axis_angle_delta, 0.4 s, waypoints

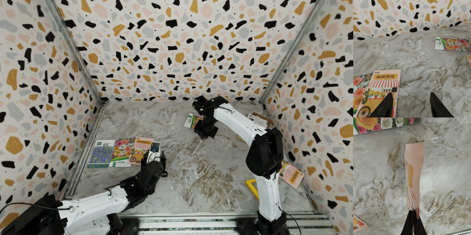R 373 -88 118, 1 4 -100, -52 -85 -4, 3. L 279 140 145, 94 -9 -34, -13 -99 -7, 49. Camera -55 61 795, 64 -2 -77, -1 -100 1

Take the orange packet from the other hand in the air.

right position: -1.2 4.2 5.5; rotation: 0.82 -0.32 0.48 19.6; gripper: 0.0
left position: -1.5 -4.5 1.5; rotation: 0.70 -0.48 -0.53 19.9; gripper: 5.0
